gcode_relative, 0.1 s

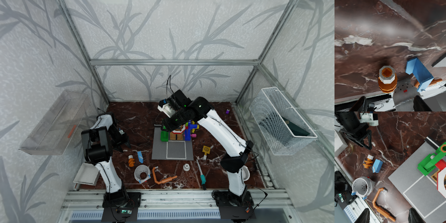R 276 63 309, 17 52 -84, 68 -68 -28, 45. L 265 319 76, -35 -39 -85, 34 -90 28, 52. Camera -111 61 894, 64 -1 -77, -1 -100 0

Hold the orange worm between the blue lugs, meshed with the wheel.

T1 G91 G1 X-1.1 Y0.9 Z0.0 A0.0 B0.0 C0.0 S45.8
T2 G91 G1 X-2.2 Y-0.5 Z-1.9 A-0.1 B0.4 C-0.3 S52.2
